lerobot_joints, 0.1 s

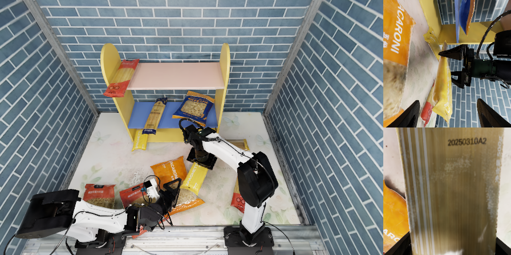R joints 35 104 83 -65 6 59, 292 -120 109, 10 -5 -99, -43 -90 0, 79. L joints -83 83 22 45 -48 -101, 167 -11 152, 82 -54 -19, 14 -13 98, 73. Camera -123 -65 881, 64 -1 -77, -1 -100 0
{"right_j1.pos": 35.0, "right_j2.pos": 103.9, "right_j3.pos": 82.6, "right_j4.pos": -65.1, "right_j5.pos": 5.8, "right_j6.pos": 59.4, "right_grip.pos": 85, "left_j1.pos": -82.8, "left_j2.pos": 82.5, "left_j3.pos": 21.8, "left_j4.pos": 44.5, "left_j5.pos": -48.5, "left_j6.pos": -100.6, "left_grip.pos": 79}

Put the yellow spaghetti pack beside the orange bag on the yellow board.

{"right_j1.pos": 34.0, "right_j2.pos": 105.9, "right_j3.pos": 87.8, "right_j4.pos": -69.9, "right_j5.pos": 5.7, "right_j6.pos": 67.0, "right_grip.pos": 42, "left_j1.pos": -85.1, "left_j2.pos": 85.3, "left_j3.pos": 23.3, "left_j4.pos": 44.7, "left_j5.pos": -50.5, "left_j6.pos": -102.9, "left_grip.pos": 81}
